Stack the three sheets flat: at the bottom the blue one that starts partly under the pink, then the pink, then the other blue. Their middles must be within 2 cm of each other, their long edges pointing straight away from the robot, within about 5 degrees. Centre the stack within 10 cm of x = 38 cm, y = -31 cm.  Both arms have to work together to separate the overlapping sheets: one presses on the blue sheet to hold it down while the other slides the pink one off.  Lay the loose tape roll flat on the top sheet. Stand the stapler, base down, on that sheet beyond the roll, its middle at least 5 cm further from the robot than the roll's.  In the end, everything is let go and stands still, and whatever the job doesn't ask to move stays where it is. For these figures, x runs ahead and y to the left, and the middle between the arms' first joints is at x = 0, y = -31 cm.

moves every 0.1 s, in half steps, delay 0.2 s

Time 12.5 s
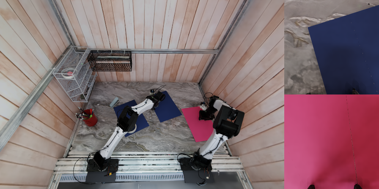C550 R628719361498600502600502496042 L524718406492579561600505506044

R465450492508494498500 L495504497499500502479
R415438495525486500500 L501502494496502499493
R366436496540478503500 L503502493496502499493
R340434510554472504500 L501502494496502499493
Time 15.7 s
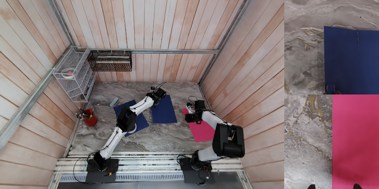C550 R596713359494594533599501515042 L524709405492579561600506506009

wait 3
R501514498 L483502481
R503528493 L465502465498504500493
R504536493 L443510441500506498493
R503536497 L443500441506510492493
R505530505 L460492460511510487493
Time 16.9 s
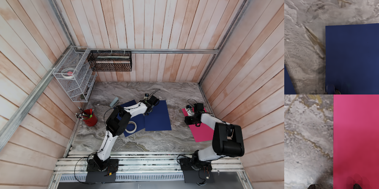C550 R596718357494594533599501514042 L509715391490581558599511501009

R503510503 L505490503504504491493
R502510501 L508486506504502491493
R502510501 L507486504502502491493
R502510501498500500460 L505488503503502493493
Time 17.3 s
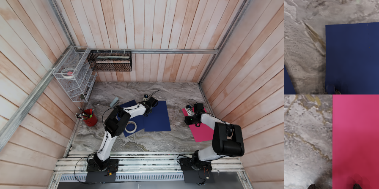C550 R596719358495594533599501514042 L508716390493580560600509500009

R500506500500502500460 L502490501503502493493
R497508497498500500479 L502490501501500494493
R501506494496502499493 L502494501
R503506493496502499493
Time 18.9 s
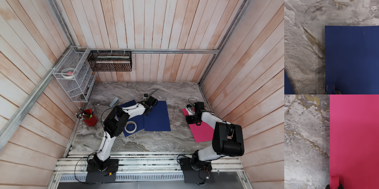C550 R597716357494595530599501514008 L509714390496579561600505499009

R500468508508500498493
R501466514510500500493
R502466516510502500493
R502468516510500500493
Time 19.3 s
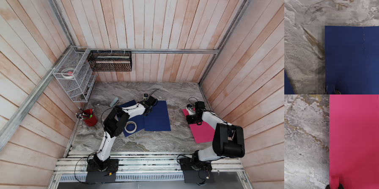C550 R597714356494596528599502514008 L509714391496579561600505500009

R501478512508500500493
R499492504
hold
hold
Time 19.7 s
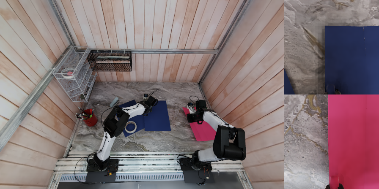C550 R597710358495594533599500514008 L509714390496580561600505500009

hold
L500502500500500502524
L500502500500500500524
L500502500500500500518
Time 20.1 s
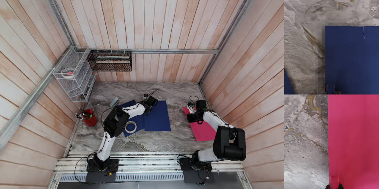C550 R597710358495594533599500514008 L509714390496580560600505500011

hold
hold
hold
L495478497
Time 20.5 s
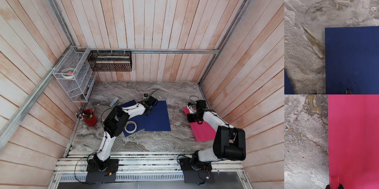C550 R597710358495594533599500514008 L509714391496579561600505500031

L492452492500502502500
R477502507 L459450458489524505500
R452502515500502500493 L427446427481546506500
R413502531500504498493 L397456394471564507506
R391500542500508498493 L388474382465576510506
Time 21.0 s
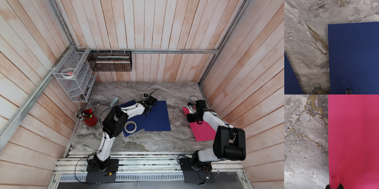C550 R594710358493594533599502515008 L504710386498582557600507493031

R383500552501514496493 L396494372460584511507
R386498555503520495493 L400508363458592512500
R387498553503522495493 L416512370458590512500
R387500553503524495493 L429512381459586510500
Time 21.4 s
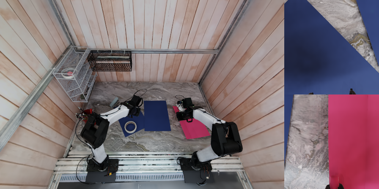C550 R572710364492595531598503518008 L484704370510590542592507462040

R384500550501522496493 L455512404468568505500
R385504543501522494493 L468516415476552502500
R385506537498522492493 L482520432482536500500
R386508533498522492493 L493518450489524498500
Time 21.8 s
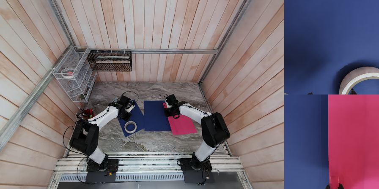C550 R552709371492594533599504514008 L473704359514596526578505438040

R387510528498520490493 L499514467493516497500
R389512526498520490493 L502510475495510495500
R398518520497518488493 L504504483497508495500
R407524515497516488493 L505502485497506495500
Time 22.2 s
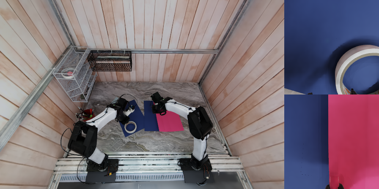C550 R529709377492594534599505509008 L471707353515597519572503431040

R436530507497514486493 L503502485497506495500
R459532501497512486493 L503502485497506495500
R484528500497510486493 L503502487497506497500
R492524502499508486493 L504500491
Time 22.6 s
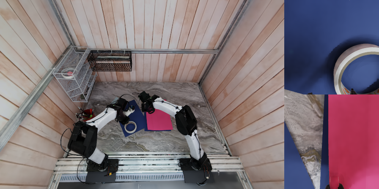C550 R511710380493594534600506506008 L471707353516597519571502430040

R500520502501506487493 L503500493
R506518501501504487493 L501502496
R510518500501502487493 L499502496
R511518502501502487493
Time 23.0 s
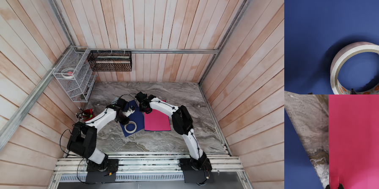C550 R508711381495594533600505503008 L471707352518597518570500428040

R511518502502502489493
R509518504502502489493
R507516503500502490493
R504512501501502494493
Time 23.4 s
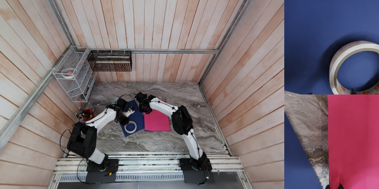C550 R508711380496594533600503502008 L471707351518597517570500428040

R502504500
hold
hold
hold
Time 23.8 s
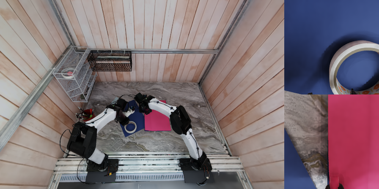C550 R509713381500594533600500502008 L471707351518597517570500428040

hold
R501498498500500500524 L505520503
R501498498500500500524 L512540506
R499482502500498500518 L512552507
R494464508 L511558514
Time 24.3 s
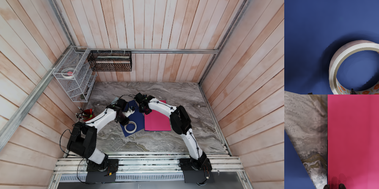C550 R509713381500594533600499501021 L471708351518597517570500428040

R472458531509478502505 L509546514
R453460554518460506505 L510536516504496499500
R442484567522442505508 L508520517506496499500
R435502575521434503505 L507514513
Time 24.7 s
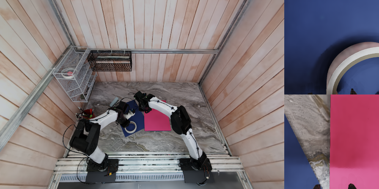C550 R507708383498593536600500505033 L471715351517597515569499428040

R436510568519438504505 L506510509
R443506565518446506500 L506510507
R458510549514462507500 L504508507
R462516540510476508500 L503510505
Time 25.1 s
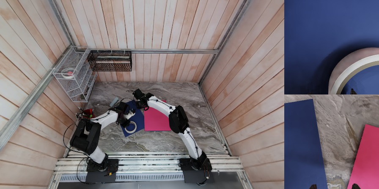C550 R499708391488590541595499531040 L472716352518597518569500428040

R471520527506484509500 L501508504498498500461
R476522522504490507500 L501506504498498500461
R481512517504492507500 L500502502500500500482
R485510516504494507500 L500502502500500500490
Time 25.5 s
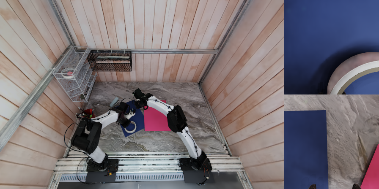C550 R496711394482589543591498542040 L472717352518597518570500429012

R487508513502496508500 L500500502500500500490
R490510511501496506500 L500500502500500500490
R492512508499496504500 L500478502
R492512508499496504500 L500456502
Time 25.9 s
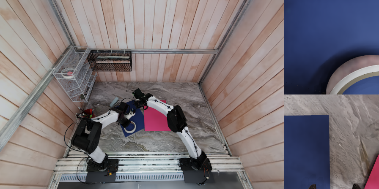C550 R495711395481588544591498542040 L472717352518597518570500429012

R494512508 L500436502
R496508507 L501418504
R497500507 L500408500
R495494505 L497402497
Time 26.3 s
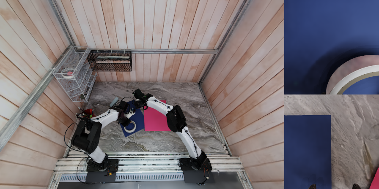C550 R495713396480588543590499543040 L472714353517597516570500429012

R497492503 L451418501502492500490
R497492503 L403434508500484500490
R499494502 L360456514500476500490
R499494502 L346468519500476500490
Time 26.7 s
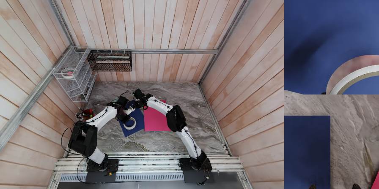C550 R495713396479588543590500544040 L470703354517597518572500431012

L371472518503484497490
L393470519505492497490
L426474515505498495490
L447478512505502495490
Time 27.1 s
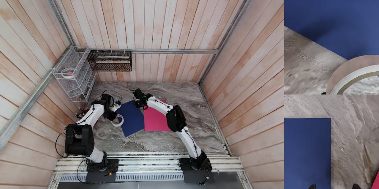C550 R494712396479587544590500544040 L445701358511598519584501446012

L469484507503504495490
L481486505503506495490
L491484504503506495490
L499484504503506495490
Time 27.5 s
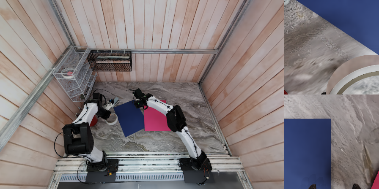C550 R494712397479587544590500544040 L435700360511597520586501450012

L503482503503506495490
L503482503503504495490
L502484501503504495490
L502484501503504495490
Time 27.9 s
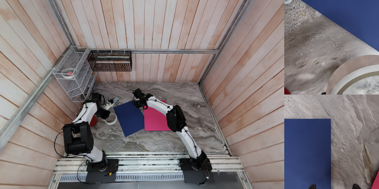C550 R494712397479587544590500544040 L434700360511597520586501449012

L502486501503504495490
L502488500
L502492500
L500494500
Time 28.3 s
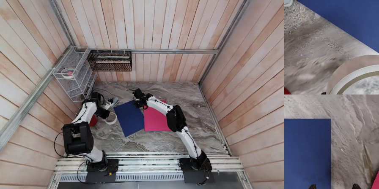C550 R494712397479587544590500544040 L435699360513597520585499448012

L500494500
L498496500
L499496502
L499496502
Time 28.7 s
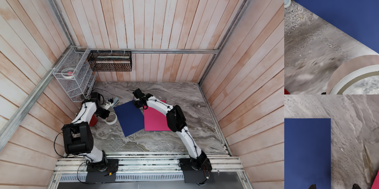C550 R494712396479587544590500544040 L435699360514597520585499447012

L499496502
L500496502
hold
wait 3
R494518499
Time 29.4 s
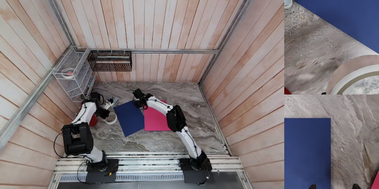C550 R495712396479587544590500544040 L435698360514597521585499447012

R488536501
R490548500
R492556502
R495546497
R497538495
R497526495
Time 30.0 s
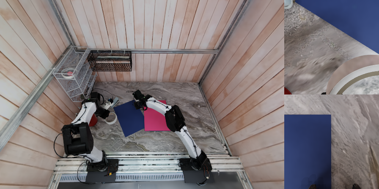C550 R494718397479588543590499544040 L435698360514597521585499447012

R500526492
R502526489
R503526487
R505526487
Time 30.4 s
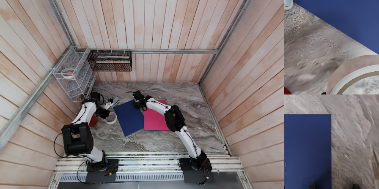C550 R493719398478586545590500544040 L435698361514597521585499447012

R505526487
R505524487
R505524487
R505524487495500497460
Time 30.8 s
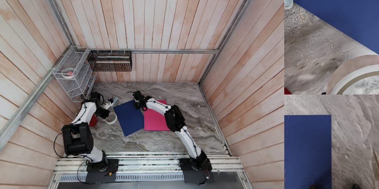C550 R493719398477586546590500544040 L435698361514597521585499447012

R505524487495500497460
R513526487494500493480
R515524486492500494493
R515524486492500494493
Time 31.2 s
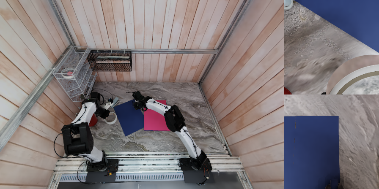C550 R492719398476585547590501544008 L435698361514597521585499447012

R515524486492500494493
R515502484492504494493
R513478485492506494493
R524478470492520494493
R530476454492534494493
R538476442495544495493
R544472434495550495493
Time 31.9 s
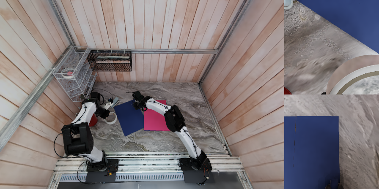C550 R492718397478586546591502541008 L435698361514597521585499447012

R547470438497552495493
R548468442499554496493
R543448455499546496493
R539428466500536498493
